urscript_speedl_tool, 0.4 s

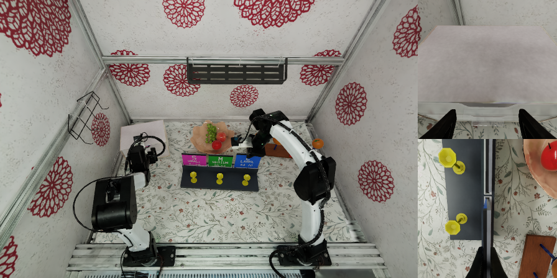R 188 732 497, -26 97 0, 5 1 100, 6. L -319 782 555, -23 44 87, 97 0 25, 72. Camera 894, 0 78 63, 100 0 0

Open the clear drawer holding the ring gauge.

speedl(in_tool([0.001, 0.000, 0.000, 0.00, 0.00, 0.00]), a=5) # right
rq_move(255) # right
speedl(in_tool([0.000, 0.000, 0.001, -0.01, 0.00, 0.00]), a=5) # left
rq_move(109) # left
